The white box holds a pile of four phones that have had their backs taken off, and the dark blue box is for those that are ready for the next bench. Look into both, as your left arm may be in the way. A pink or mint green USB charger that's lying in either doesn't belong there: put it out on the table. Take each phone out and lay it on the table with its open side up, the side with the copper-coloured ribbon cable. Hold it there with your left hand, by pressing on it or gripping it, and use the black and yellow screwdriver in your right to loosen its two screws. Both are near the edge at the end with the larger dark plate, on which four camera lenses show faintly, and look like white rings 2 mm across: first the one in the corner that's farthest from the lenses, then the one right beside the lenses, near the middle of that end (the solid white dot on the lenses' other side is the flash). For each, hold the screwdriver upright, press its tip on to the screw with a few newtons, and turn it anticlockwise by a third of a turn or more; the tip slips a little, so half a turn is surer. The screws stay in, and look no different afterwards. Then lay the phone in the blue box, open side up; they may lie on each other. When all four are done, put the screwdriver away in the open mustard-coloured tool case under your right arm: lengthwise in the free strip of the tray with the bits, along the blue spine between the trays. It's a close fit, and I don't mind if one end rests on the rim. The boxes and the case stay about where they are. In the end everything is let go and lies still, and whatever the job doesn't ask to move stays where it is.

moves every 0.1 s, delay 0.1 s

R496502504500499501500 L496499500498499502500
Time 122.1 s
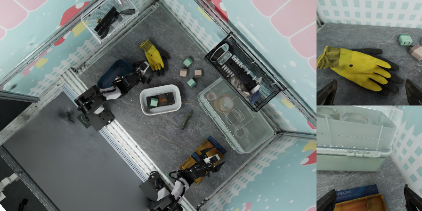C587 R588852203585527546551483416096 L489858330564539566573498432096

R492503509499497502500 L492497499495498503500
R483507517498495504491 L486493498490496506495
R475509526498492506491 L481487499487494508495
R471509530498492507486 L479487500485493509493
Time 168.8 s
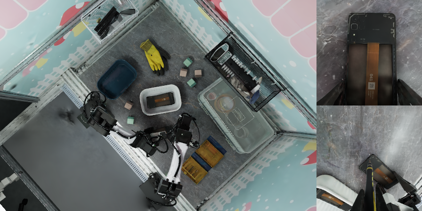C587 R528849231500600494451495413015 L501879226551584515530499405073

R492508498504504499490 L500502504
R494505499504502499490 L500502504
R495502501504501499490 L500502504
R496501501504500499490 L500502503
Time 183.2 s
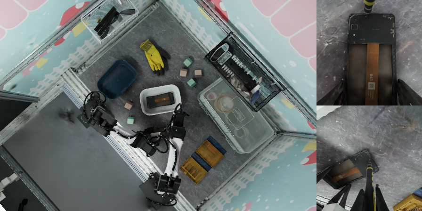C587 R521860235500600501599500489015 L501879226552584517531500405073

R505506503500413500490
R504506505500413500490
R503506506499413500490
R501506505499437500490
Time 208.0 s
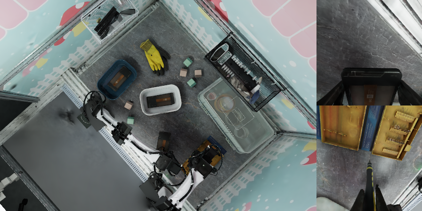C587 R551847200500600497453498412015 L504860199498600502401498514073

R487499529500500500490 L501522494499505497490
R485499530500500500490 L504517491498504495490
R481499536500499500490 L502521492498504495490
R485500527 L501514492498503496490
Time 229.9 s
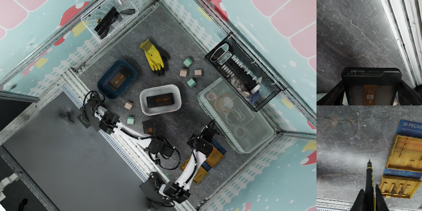C587 R552850220501600499579499439015 L491852218491599496404490475073

R496489497501550499490 L492470545505477491490
R496489497501546499490 L491473544506479492490
R496489497501552499490 L492472546506476491490
R496489497501558499490 L491474546506473491490
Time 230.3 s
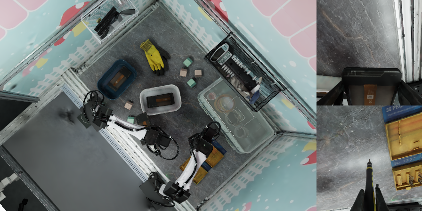C587 R552850220501600498546498411015 L487849228492600495411490456073

R496489497501565499490 L488476551507470493490
R496489497501568499490 L488476552507469493490
R496489497501551499490 L487477552507469493490
R496489497501532499490 L484480552508469494490
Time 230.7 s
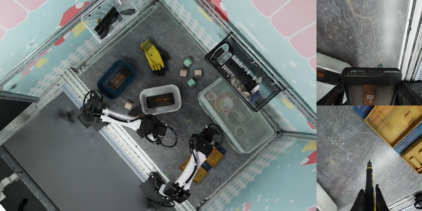C587 R553850220501600497491497400015 L483847240493600494425490434073

R496489497501517499490 L483481553508469494490
R496489497501510499490 L482481554508469494490
R496489497501506499490 L488482541508477494490
R496489497501504499490 L487483541509477495490
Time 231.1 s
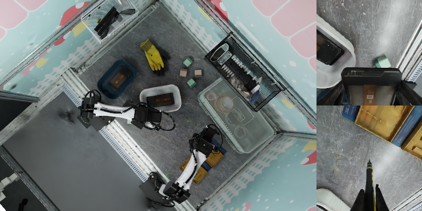C587 R553850220500600497472497404015 L478846253494600492448491415073

R497489497 L485485544509476496490
R497489497 L486486539509480497490
R498490498 L484485542509478497490
R499491499 L482485543509477497490
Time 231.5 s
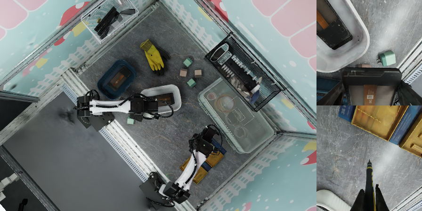C587 R553849220500600496468496405015 L475846262496600492466491406073

R500495500 L477487550510473498490
L475486553510470498490
L475487552510471499490
L473488552510471500490
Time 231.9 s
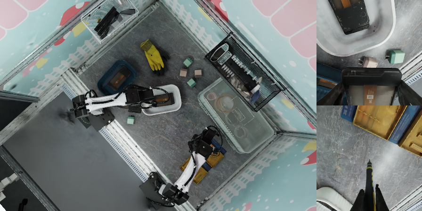C587 R553847219501600498468498405015 L471846274498600491492491401073

L478488539510480500490
L477488538510481501490
L476488541510480501490
L476488541510481501490
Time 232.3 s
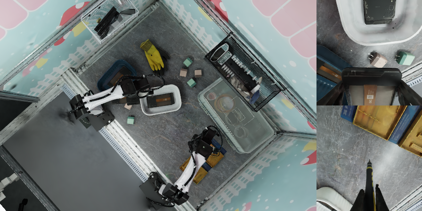C587 R553847219501600498468498405015 L467846284499600491514491401073

L474489543510479502490
L474490544510479503490
L477490538510482503490
L476492541510480503490
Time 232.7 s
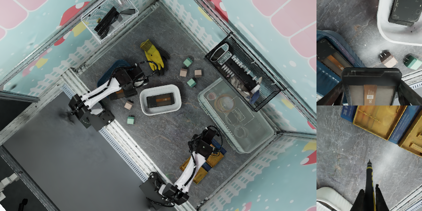C587 R553847219501600498468498405015 L461846296501600491535491407073

L476493544509478504490
L479492538509481504490
L479492541509480504490
L479489544510478504490
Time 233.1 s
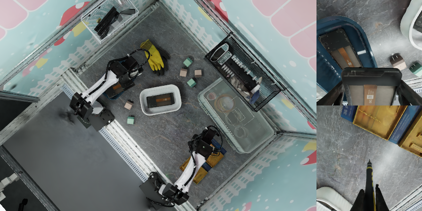C587 R553847219501600498469498405015 L456848305501599490552491415073

L481488540511481504490
L481490539511480504490
L481491537510480505490
L481499535510483505490
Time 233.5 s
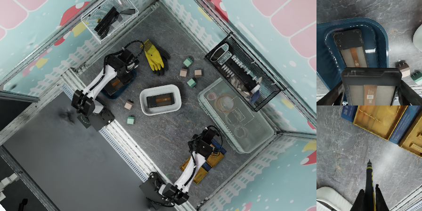C587 R553847219501600498469498405015 L453850313502599490567491426073

L482505532510487505490
L487516523510492505490
L487525516509495506490
L488521514509496506490
